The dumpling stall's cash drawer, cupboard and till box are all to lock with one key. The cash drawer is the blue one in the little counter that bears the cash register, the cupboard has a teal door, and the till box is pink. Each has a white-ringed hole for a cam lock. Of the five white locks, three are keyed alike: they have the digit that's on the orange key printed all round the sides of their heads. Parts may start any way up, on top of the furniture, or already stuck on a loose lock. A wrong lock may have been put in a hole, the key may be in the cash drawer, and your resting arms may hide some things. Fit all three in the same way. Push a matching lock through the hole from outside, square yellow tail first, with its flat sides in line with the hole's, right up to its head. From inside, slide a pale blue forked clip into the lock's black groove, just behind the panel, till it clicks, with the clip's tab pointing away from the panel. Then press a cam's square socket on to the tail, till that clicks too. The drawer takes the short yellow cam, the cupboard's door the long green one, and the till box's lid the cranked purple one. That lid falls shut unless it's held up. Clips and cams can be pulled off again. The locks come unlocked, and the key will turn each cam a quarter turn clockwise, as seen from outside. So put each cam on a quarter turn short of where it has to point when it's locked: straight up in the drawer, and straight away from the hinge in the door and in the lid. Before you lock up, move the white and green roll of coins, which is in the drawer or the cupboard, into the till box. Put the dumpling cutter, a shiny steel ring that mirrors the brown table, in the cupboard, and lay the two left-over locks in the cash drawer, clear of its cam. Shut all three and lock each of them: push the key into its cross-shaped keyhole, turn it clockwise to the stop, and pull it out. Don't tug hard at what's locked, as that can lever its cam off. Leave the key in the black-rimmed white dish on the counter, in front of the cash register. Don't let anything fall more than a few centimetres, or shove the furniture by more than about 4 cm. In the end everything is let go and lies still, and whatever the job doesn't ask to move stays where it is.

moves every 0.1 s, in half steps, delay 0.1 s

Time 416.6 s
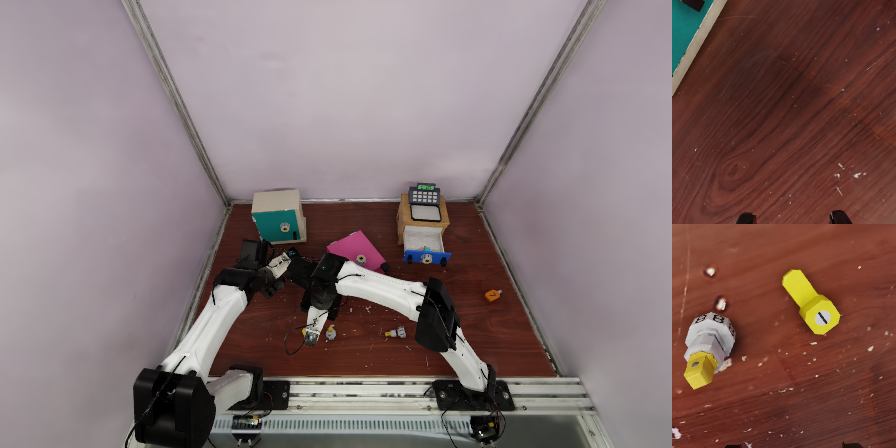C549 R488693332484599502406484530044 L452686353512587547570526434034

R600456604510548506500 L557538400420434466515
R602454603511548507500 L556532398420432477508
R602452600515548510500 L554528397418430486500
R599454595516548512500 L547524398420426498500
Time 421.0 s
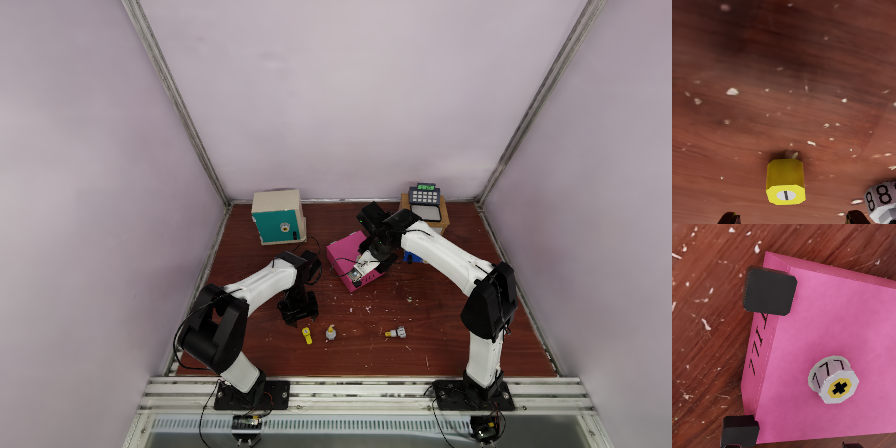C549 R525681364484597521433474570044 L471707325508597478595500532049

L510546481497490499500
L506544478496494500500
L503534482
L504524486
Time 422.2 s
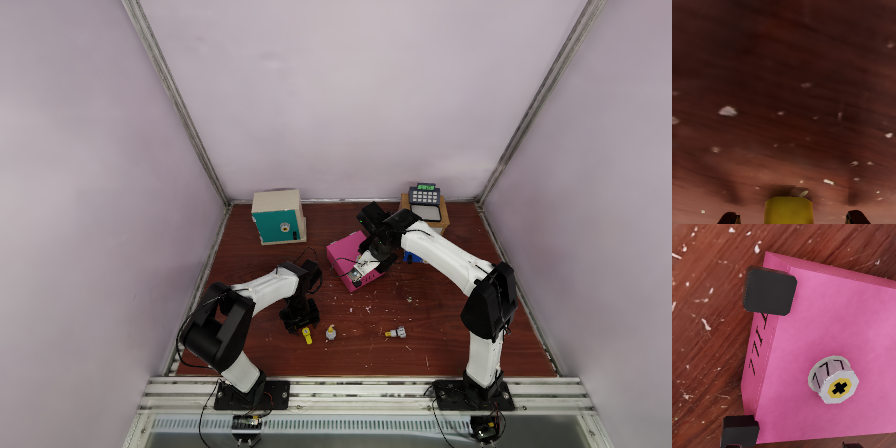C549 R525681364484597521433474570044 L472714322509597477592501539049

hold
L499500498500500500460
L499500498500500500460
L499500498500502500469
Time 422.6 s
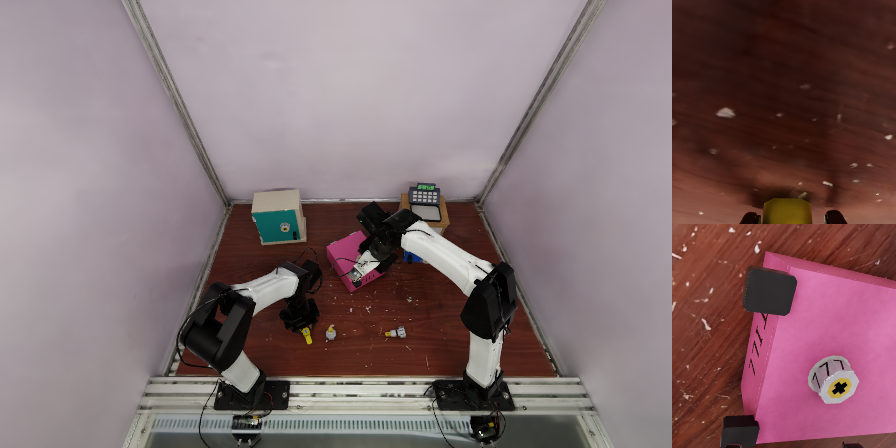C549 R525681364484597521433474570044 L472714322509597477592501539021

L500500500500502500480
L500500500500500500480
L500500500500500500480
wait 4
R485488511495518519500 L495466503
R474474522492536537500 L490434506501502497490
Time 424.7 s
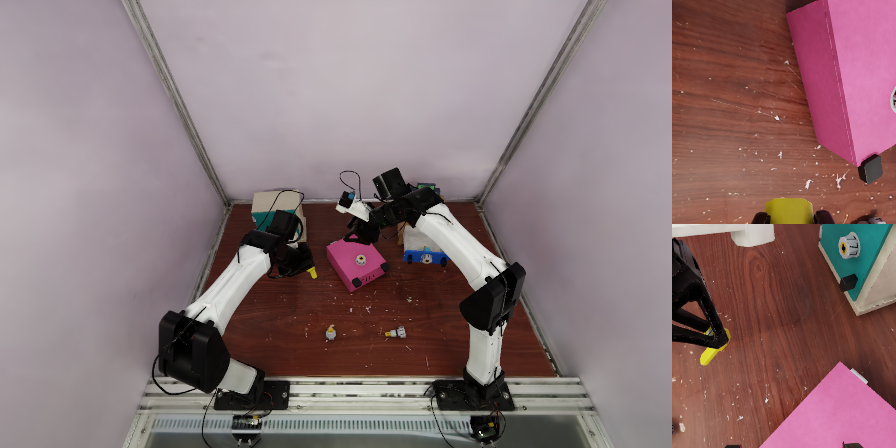C549 R504650372424564512529517594044 L477673363538585537587454516021

R461478532437524539500 L498360617571510487490
R467492531448518530500 L497372601564508491490
R466518529466512517500 L498398580552506493490
R464536530481510507500 L498416564541504495490
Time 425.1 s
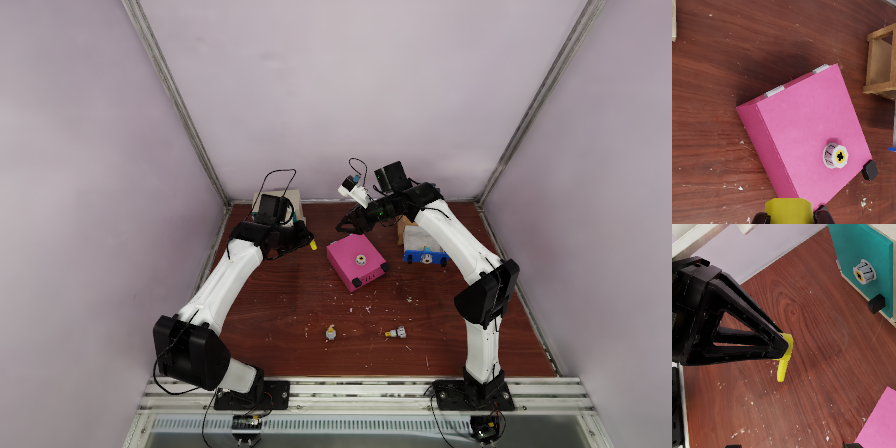C549 R499644373415552505533546583044 L476659376543571555585447502021

R458552522489506497500 L505446541528504496490
R454564513493502492500 L514470524518504494490
R460558511498500492500 L513474518513502495490
R473546518499502494500 L511474519514502496490
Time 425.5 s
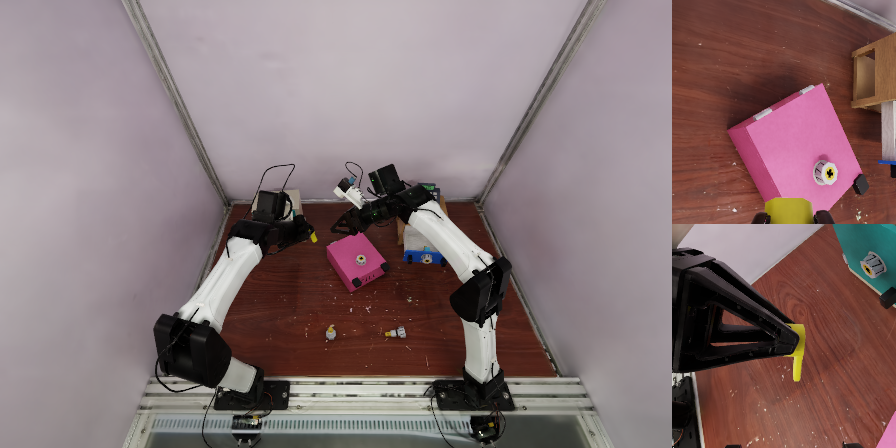C549 R494648372416554503534549580044 L477657378544569558584446499021

R487538526500504496500 L507474519514500496490
R492534530501506497500 L507474519514502496490
R492534530 L505474520514500496490
R491534528 L504474519514500496490
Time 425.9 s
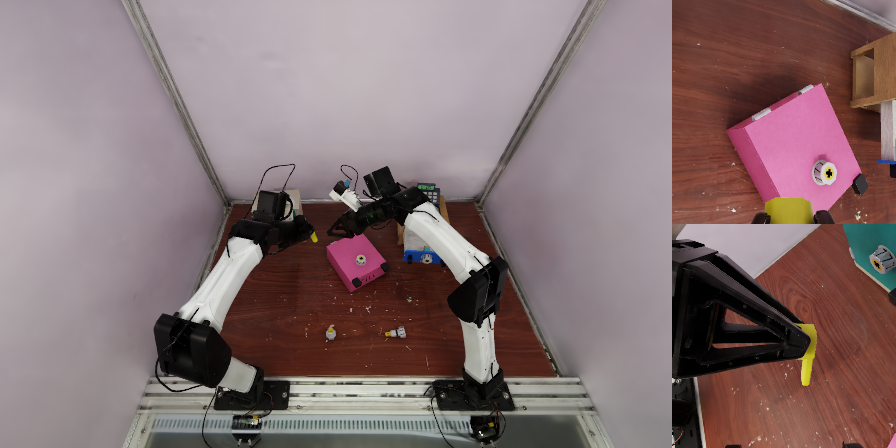C549 R494649372416554503534549580044 L477657378544568558584446499021

R493532525 L503476517511500496490
R496526516 L503482512510500497490
R501516509 L502486508505500497490
R502506503 L500490504
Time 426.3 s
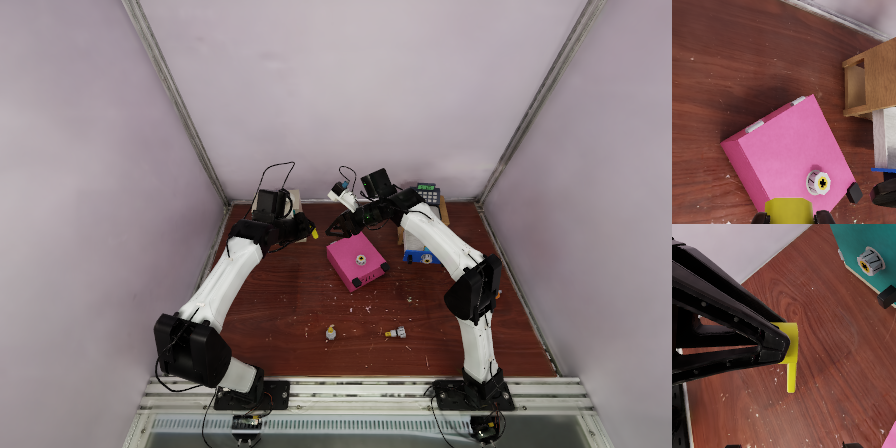C549 R493653375417555504536549580044 L478655380545565561584445496021

L498494501
L500496500
L500496500
hold
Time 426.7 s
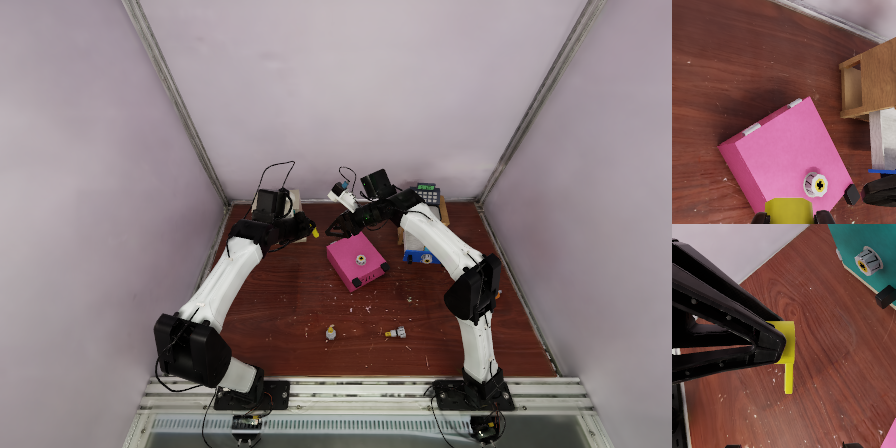C549 R492653375417555505536548580044 L478655380546564561583445496021

hold
hold
hold
hold
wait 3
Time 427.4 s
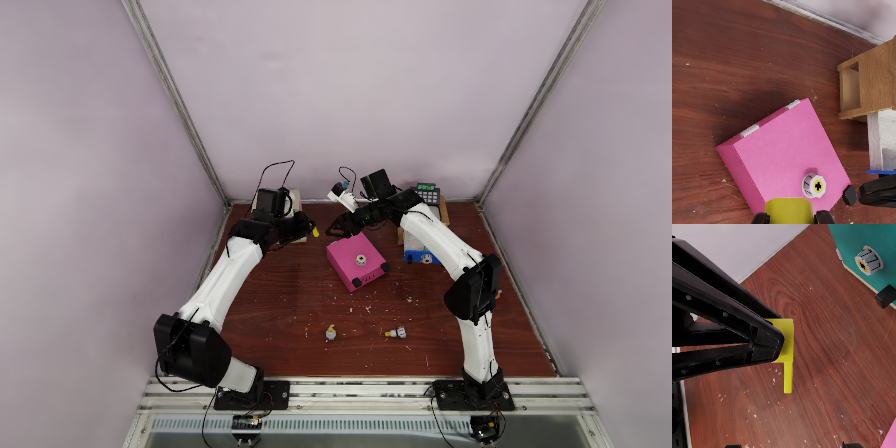C549 R492653375417555505536549580044 L478654380546564561583445495021

R484506500
R468514505
R461520509
R456520507
R465504504
R471492505507500505500
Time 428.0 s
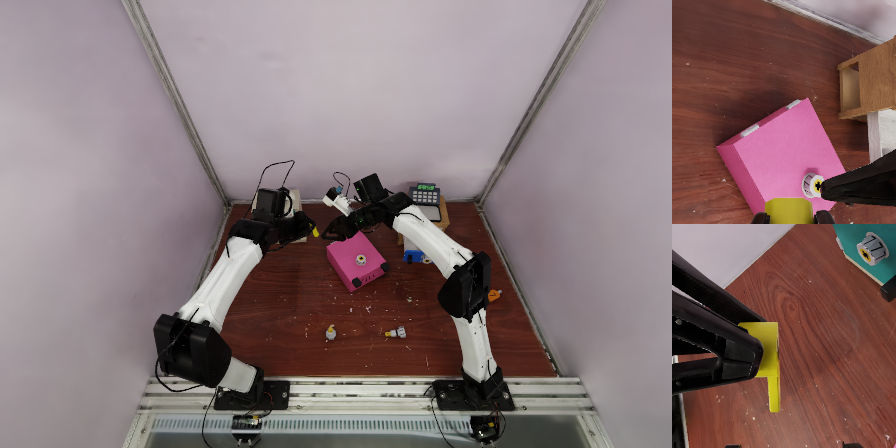C549 R488659376418557502537551578044 L478654380546564561583445495021

R474490506507500505500
R472492507507500505500
R475496505506500503500
R477494504506500503500
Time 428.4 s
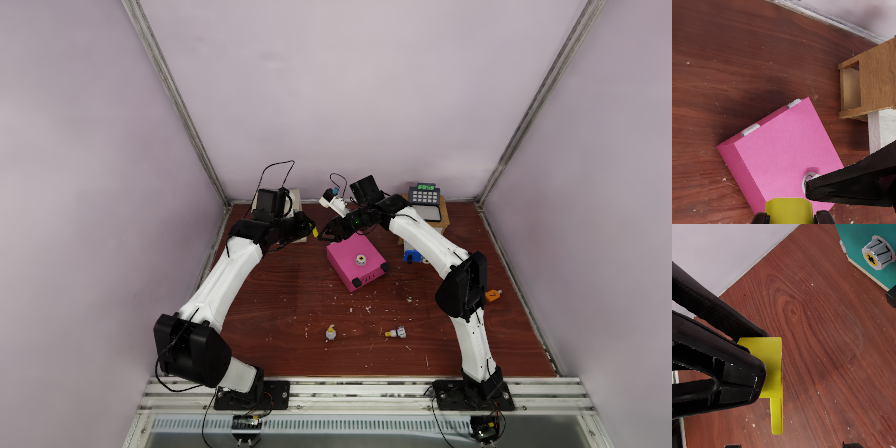C549 R486660376417556502536550578044 L478654380546564561583445496021

R477492504506500503500
R476496502
R476496502
R480494502
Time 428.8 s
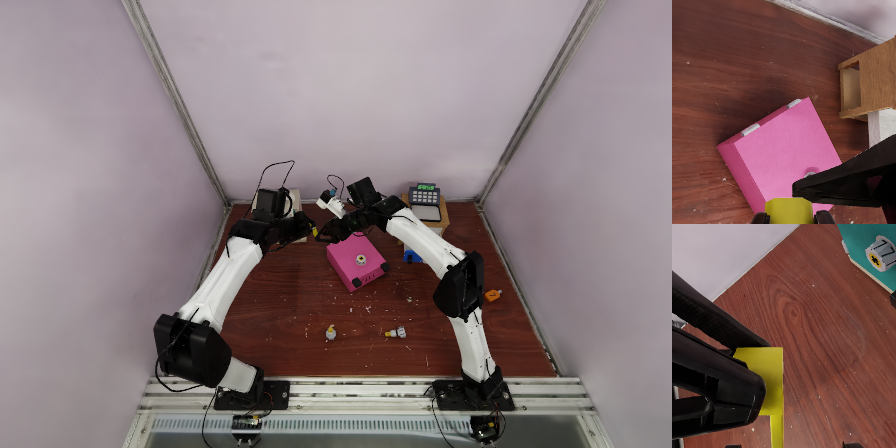C549 R484661376417556502536550579044 L478654380546564561583445496021

R486492504
R489492504
R489492504
R489492504
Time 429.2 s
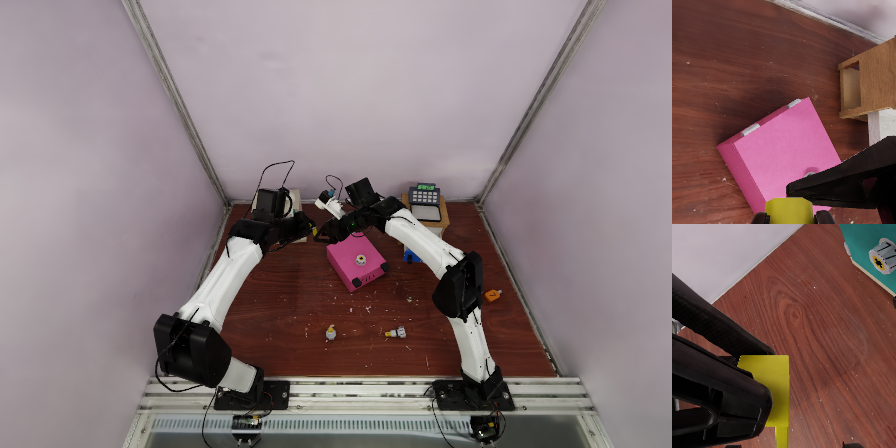C549 R483661376417556503536550579044 L478654380546564561583445496021

R490492503
R494492501
R497492502
R498494501
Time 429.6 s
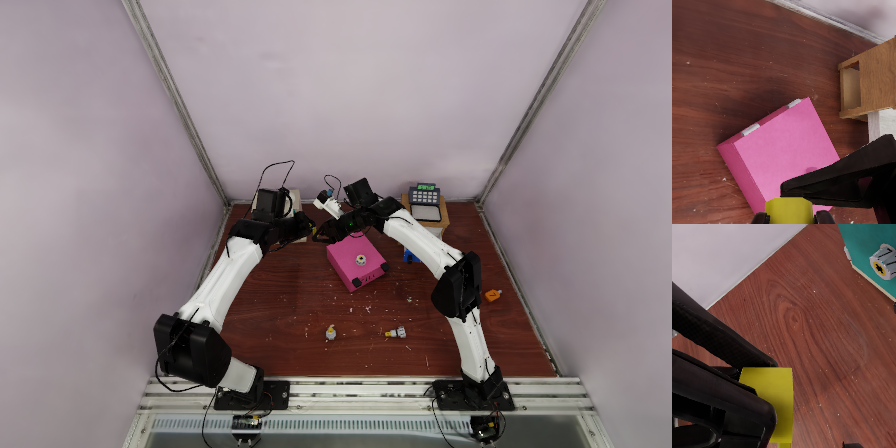C549 R482661376417555504536549579044 L478654380546564561583445496021

R500494500
hold
hold
hold
R502500499497500499460
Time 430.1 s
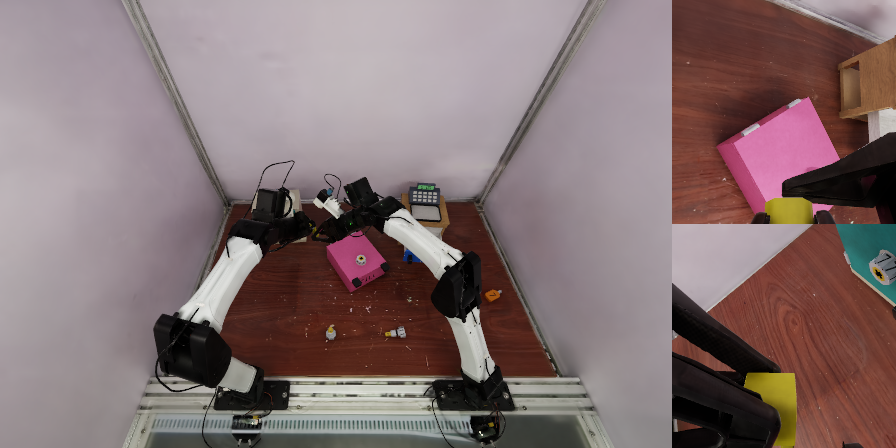C549 R482660376416555504536549580044 L478654380546564561583445496021

R502500499497500499460
R502500499497500499479
R502504499
R502504499
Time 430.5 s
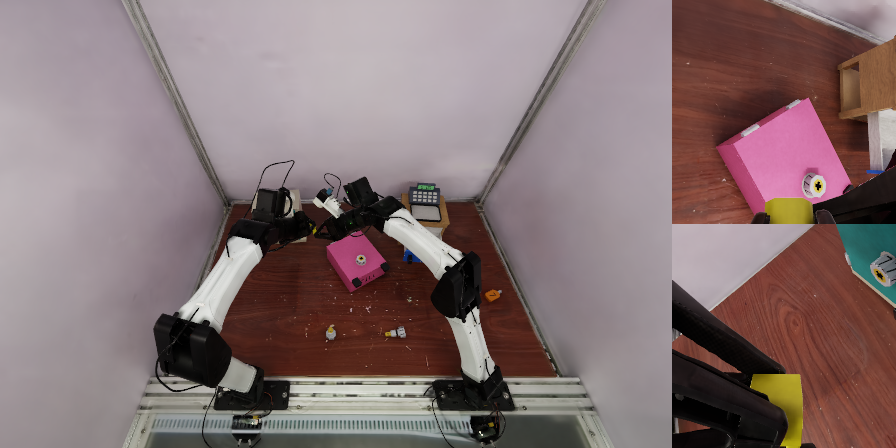C549 R482660376416555504536549580004 L478654380546564561583445496021

R503504501
R502504499
R502504499
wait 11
L500500500501500502515
L500500500501500502515
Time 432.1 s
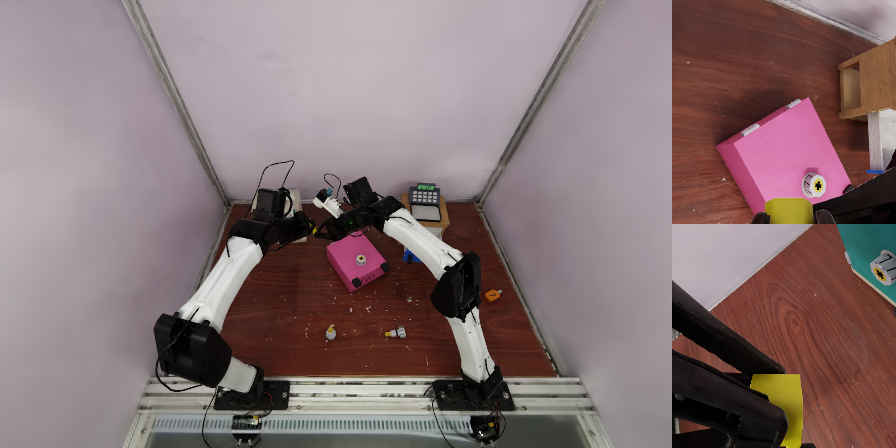C549 R482660376416555504536549580004 L478654380546564561583445496022

L500500500501500502513
hold
hold
hold
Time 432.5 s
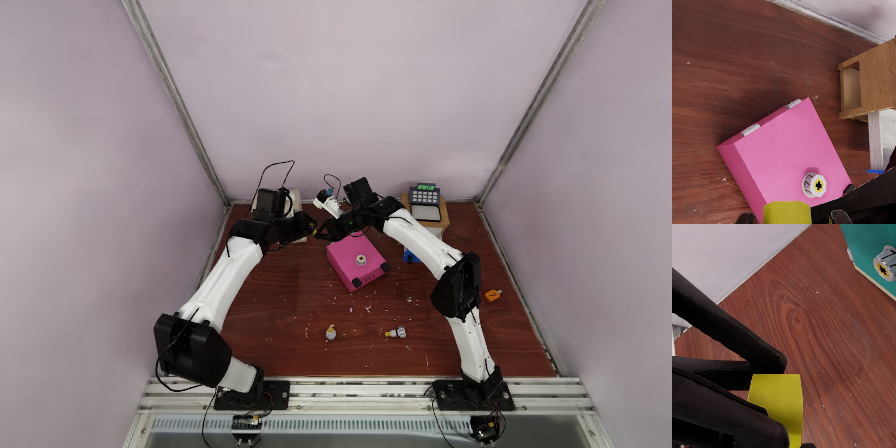C549 R482660376417555503536550579004 L478654380546565561583445496034

hold
hold
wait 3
R530498508489514493497 L481474483503500501500
R559498514474526487497 L465450467504500502500
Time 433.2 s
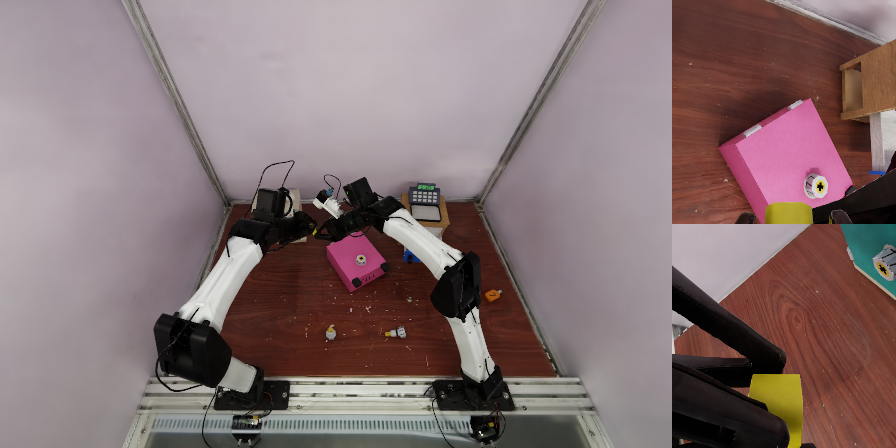C549 R482660376417555503536550579004 L477655380545565561584446496034

R581508515458542480497 L460440456
R596510518448556475497 L462434450
R603506514444564472497 L474448460
R604498507442568471497 L482462469502502499500
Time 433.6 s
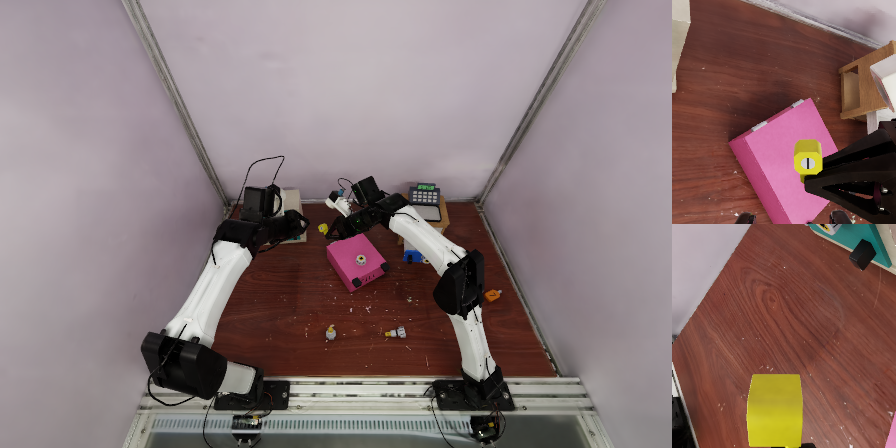C549 R493667380425566505558562554004 L472646374544563564585447495035

R608502507443572470497 L499496487496504498500
R610506510445576469497 L514522496493504495500
R614502512448580470497 L517524497493504495500
R615494511453582472497 L513522499493502495500
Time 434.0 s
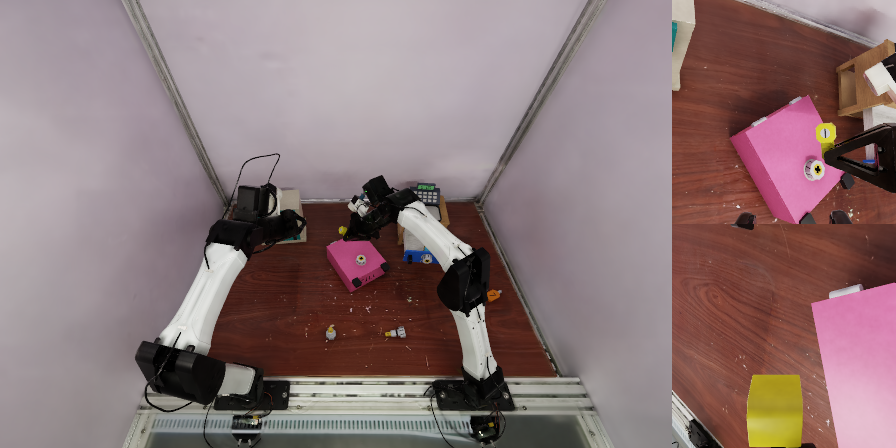C549 R508673382438579506579561509004 L471645373544564563585447495035

R617490510458584471497 L510518501494502494500
R620494507460584470497 L510514501494502494500
R620492504462586471497 L510514501494502494500
R622490503464586470497 L508514502495502496500
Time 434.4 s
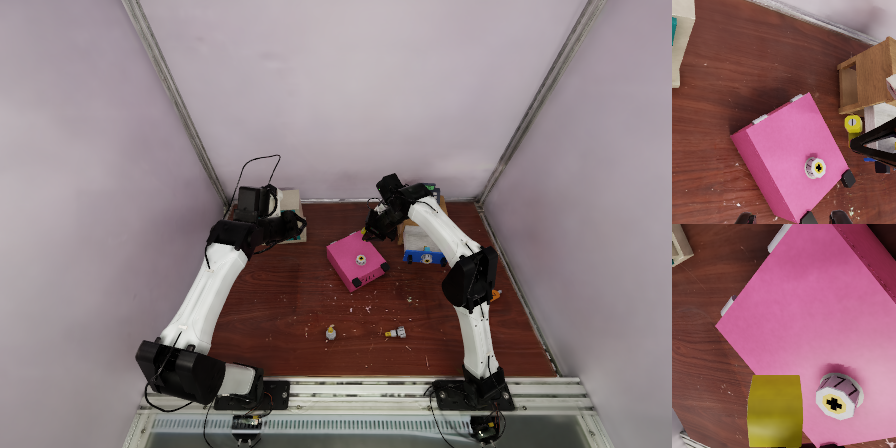C549 R524677385453588509581547464002 L471645373544564563584447495035

R623492500466588469500 L508514502495500496500
R625492499467590468500 L505510501
R626506498469590467500 L504504500
R628514497468592465500
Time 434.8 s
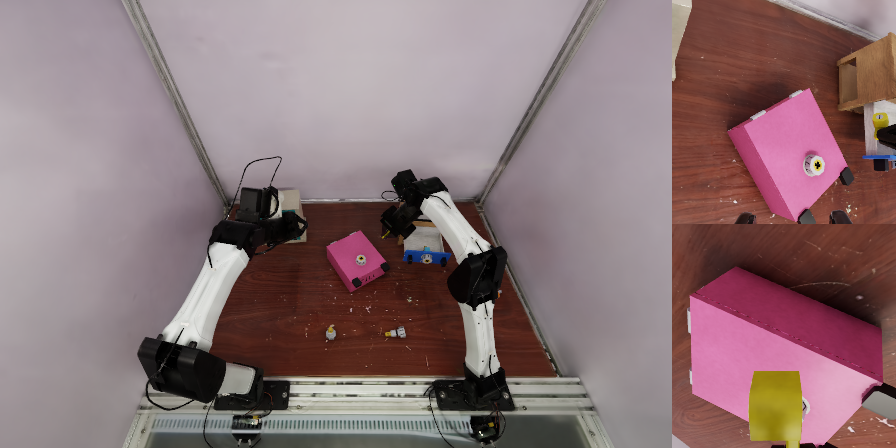C549 R541676387468594511561529426004 L472647373545565561584445496035

R630522501472592463497
R630526505473592462497
R621532506478588462497
R613536508479586464497
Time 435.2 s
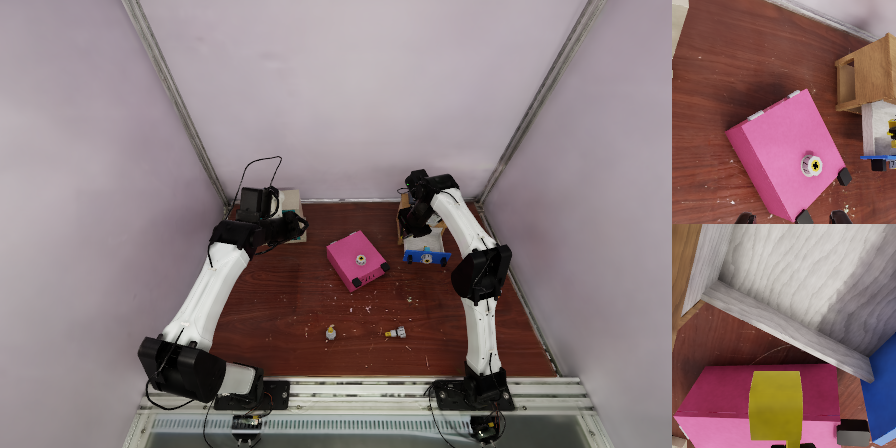C549 R558682391485599508525512404004 L472647374546564561583445496035

R589540502480572470497
R566544498480560474497
R543540491482540481497
R528534488484526484497
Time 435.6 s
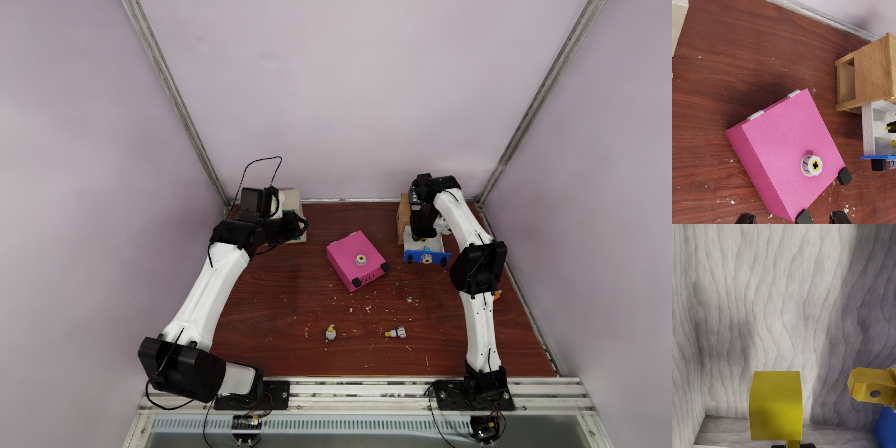C549 R567691393495600502495501400004 L472647374546564561583445496035

R508516491493512488497
R496500498500504488497
R498490497503500489497
R502490496503500489497
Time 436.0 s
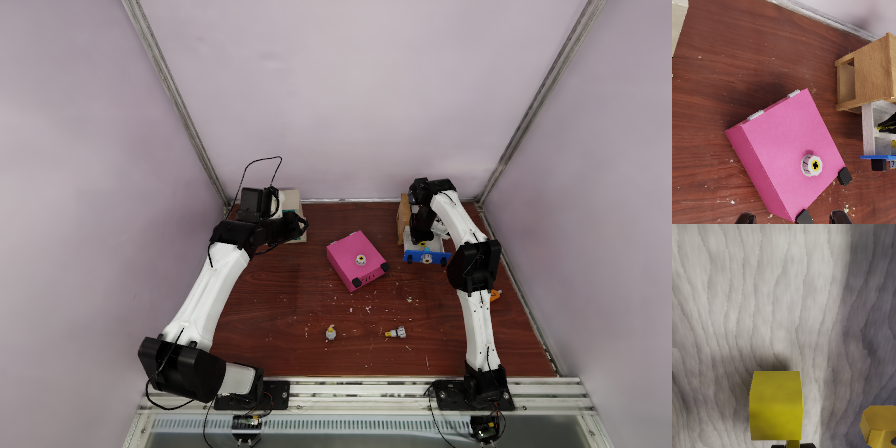C549 R567694394496600500490499400004 L472647374546564561583445496035

R507490496501500490497
R510490494501500490497
R513490490498500489497
R513490490498500489497
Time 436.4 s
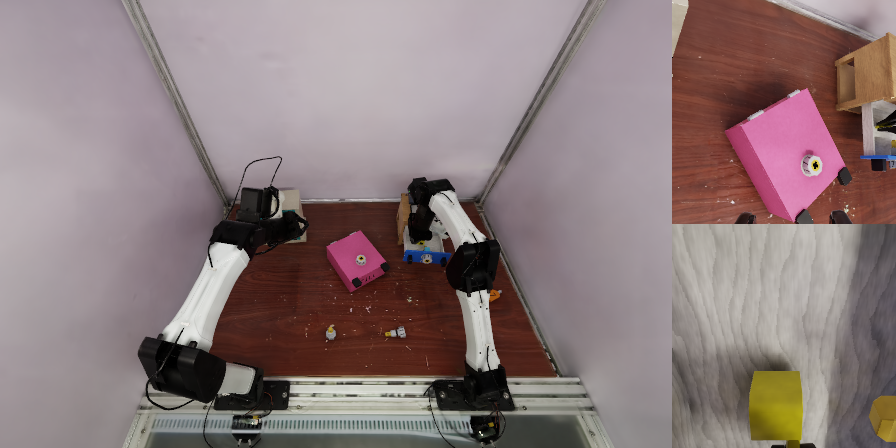C549 R567694394497600501490501400004 L472647374546564561583445496035

R510490489499500491497
R508490491499500494497
R504490491
R502490492
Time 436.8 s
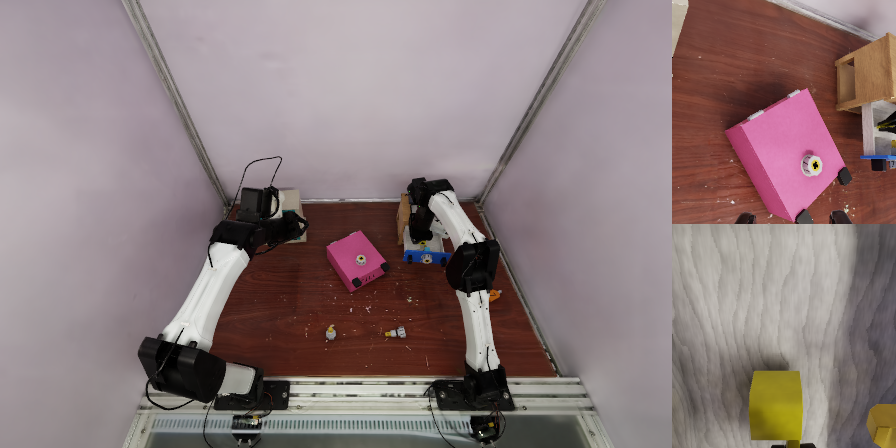C549 R568694394500600501490501400004 L472647374546564561583445496035

R501490495
R499490498
R498492501
R498492501
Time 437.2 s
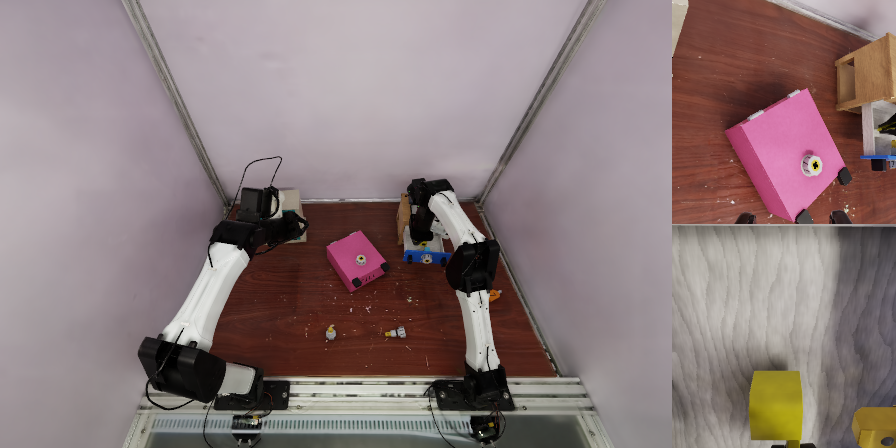C549 R568694393501600499490499400004 L472647374546564561583445496035

R498492501
R499492503
R498492501
R498494501
R498496501
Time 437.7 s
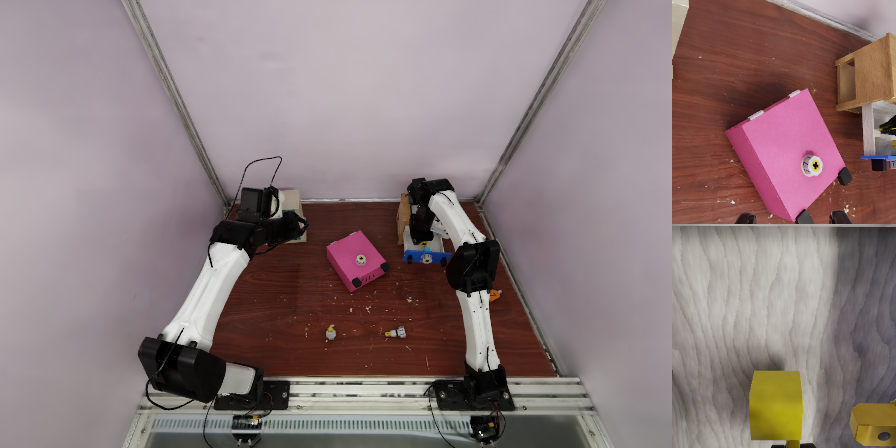C549 R568693393501600500490500400004 L472647374545564561583445496035

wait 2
R498504501
R498506501
R498504501
R498504501
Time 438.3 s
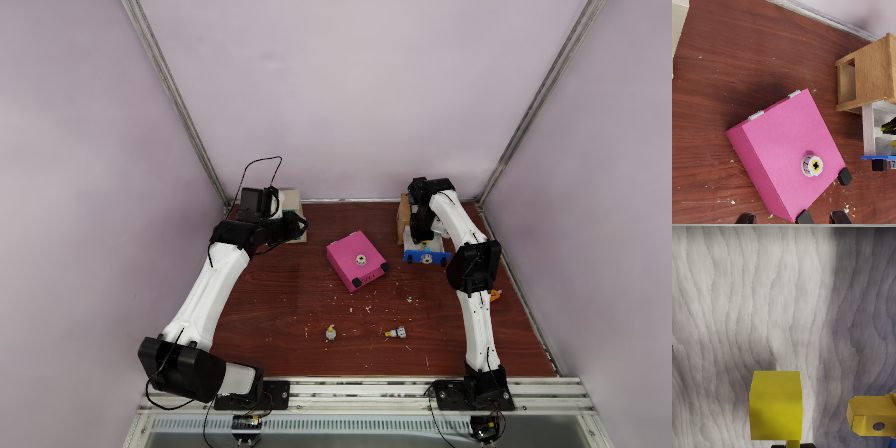C549 R568693393501600500490500400004 L472647374545564561583445496035

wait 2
R501498490496498498497
R501492478492498493497
R502490471491496492497
R505490474491498492497
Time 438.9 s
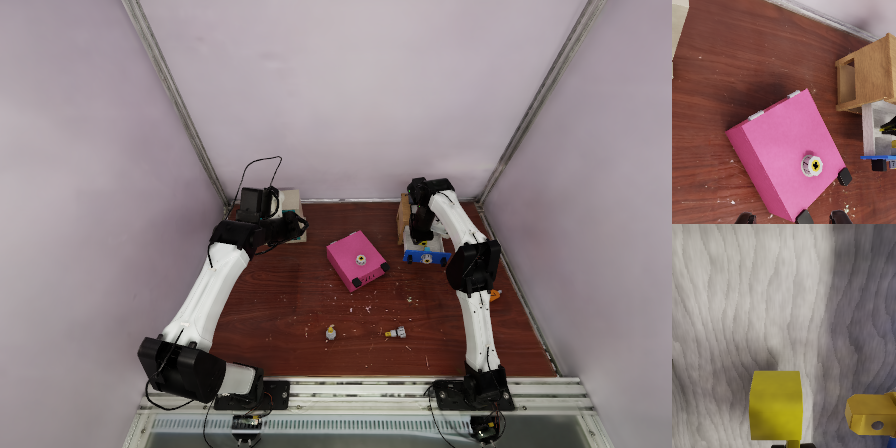C549 R567692392501600500491500400004 L472647373545564562583445496035

R508490477493498492497
R507490480496500493497
R508490474494500494497
R507490473494500494497
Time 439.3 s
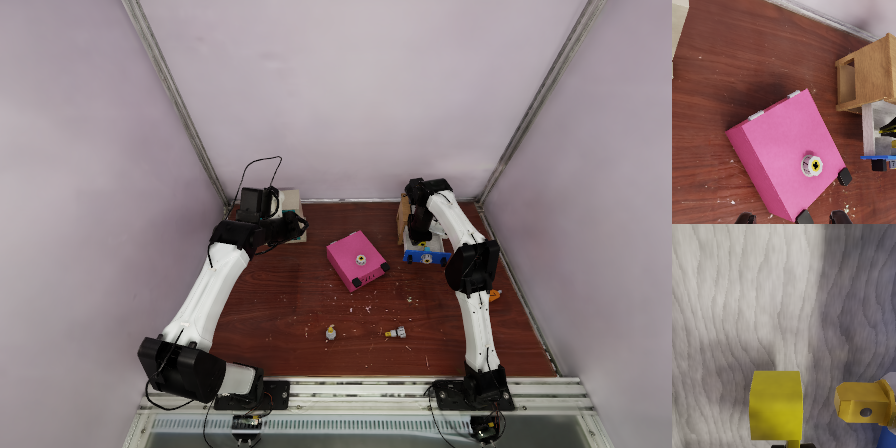C549 R566692390502600499492499400004 L472647373545564562583445496035

R509492479497500495497
R508496491
R505500501
R505500509
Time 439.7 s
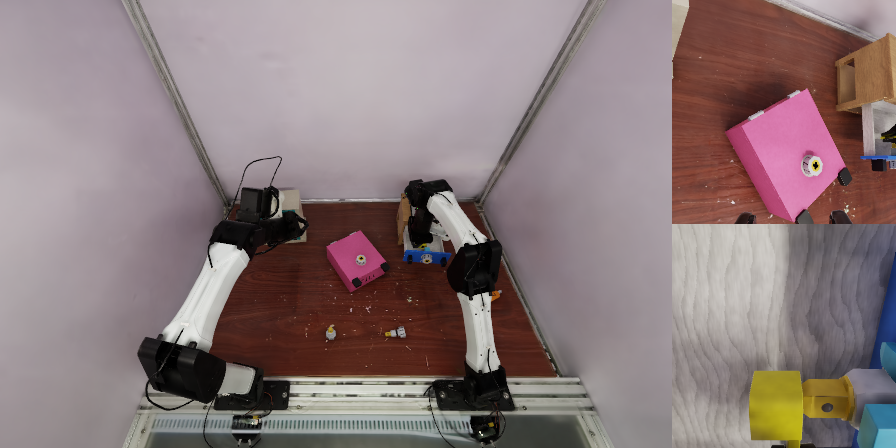C549 R566692388502600497492497400004 L472647373545564562583445496035

R504500507
R506506503
R508512498495500496497
R508514498495500496497
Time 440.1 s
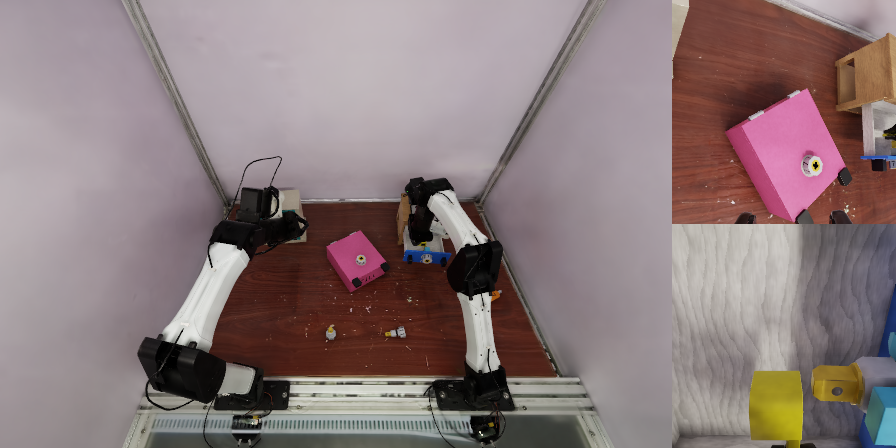C549 R566690390502600500492500400004 L472647373545564561583445496035

R508514498495500496497
R506514499495500496497
R505512497495500496497
R505512497
R503510498
R502506496
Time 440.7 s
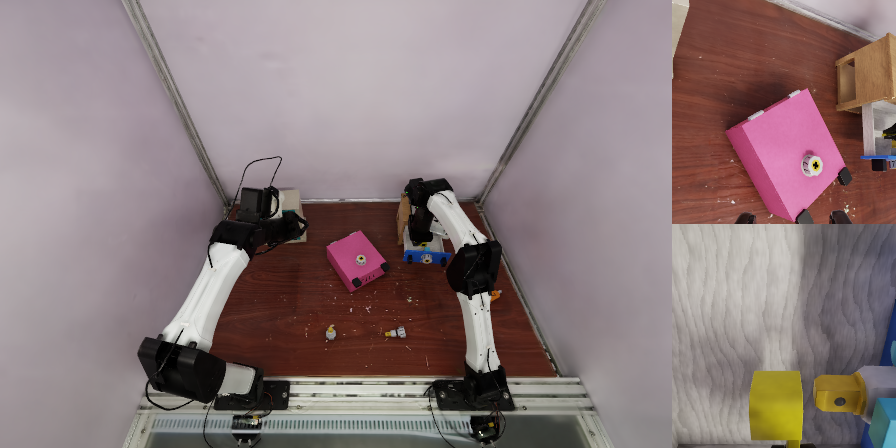C549 R567691390504600499492499400004 L472647373545564561583445496035

hold
R501498497
R502498496
R502498496
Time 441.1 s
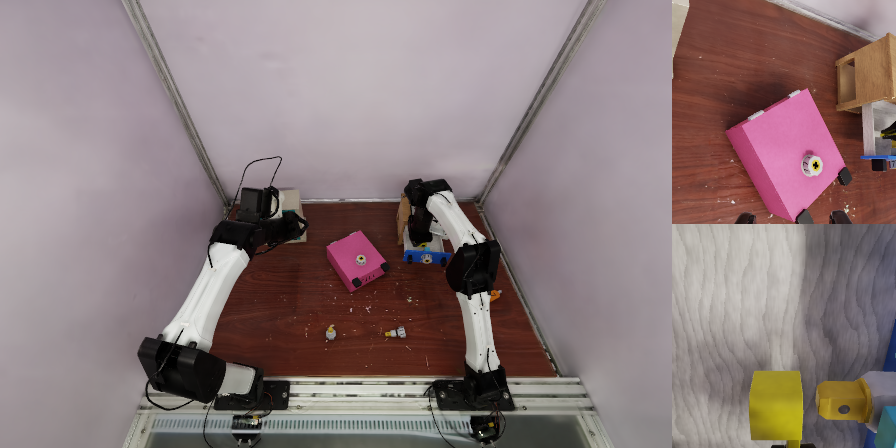C549 R567692390504600499492499400004 L472647373545564561583445496035

R501500495
R501500495
R501500495
R501500495
R501500495
R501500495
R501500495
R501500495
R501500495
R501500495
R501500495
R503500494
R502500492
R504500491496500498497
R504500491
R505496493
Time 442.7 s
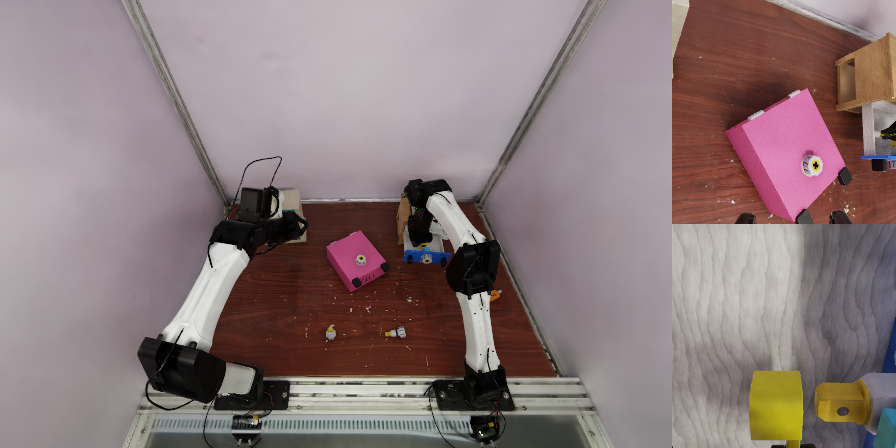C549 R567692390504600498492498400004 L472647373545564561583445496035

R505496493
R505496493
R505496493
R504498491
R504498491
R503496494
R502490499
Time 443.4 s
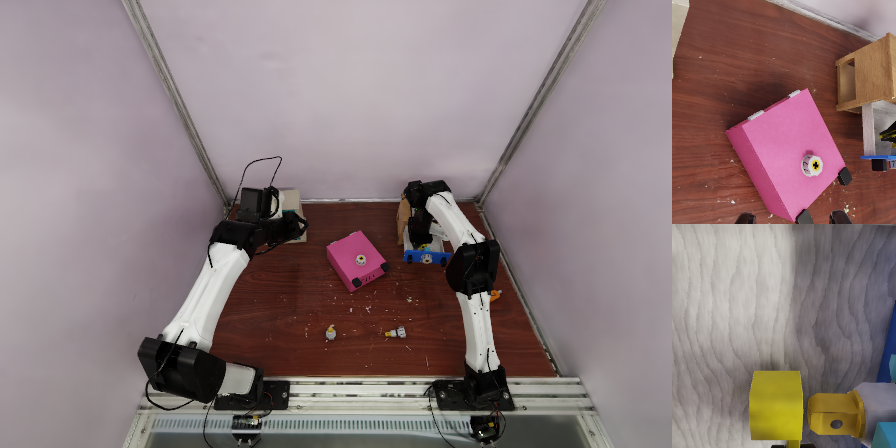C549 R567693389505600496492497400004 L472647373545564561583445496035

R500488500
R499488498
R500488500
R502488499
R500488500
R499490498
R501492497
R501494495
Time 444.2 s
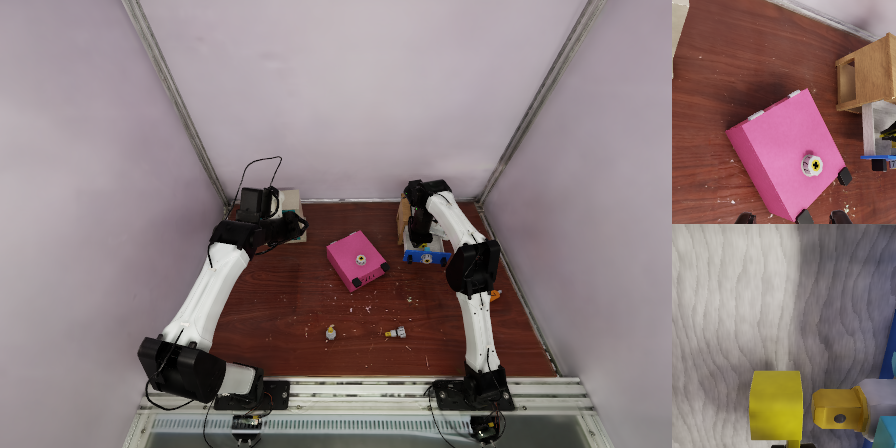C549 R567692389505600498492498400004 L472647373545564561583445496035

R501498495
R501500495
R501502495
R501502495
R501502495
R501502495
R501502495
R501502495
R501502495
R501502495
R501502495
R501502490495500499497
R502502487494500497497
R504502484492500498497
R505502481489500497497
R506502478489500497497
R505502476487500498497
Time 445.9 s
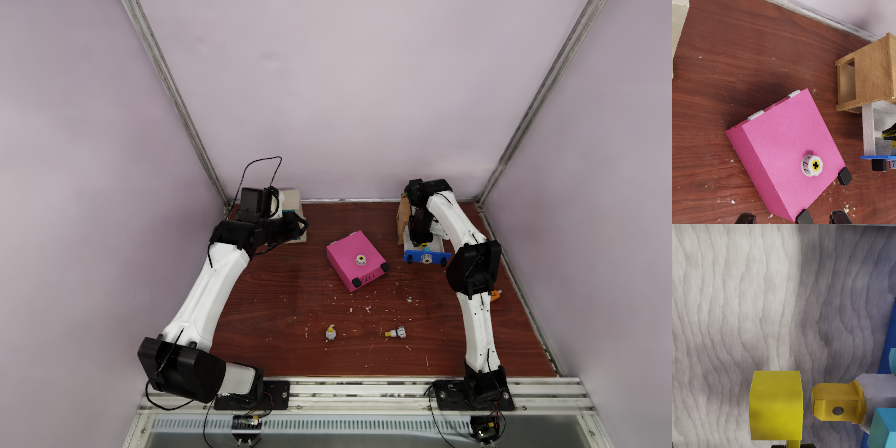C549 R567691390505600499492499400004 L472647373545564561583445496035

R507504473486500496497
R506504471486500496497
R506504471486500496497
R506504471486500496497
R507504473486500496497
R507504473486500496497
R507504473486500496497
R506504471486500496497
R507504473486500496497
R507502473486500496497
R505500474486500496497
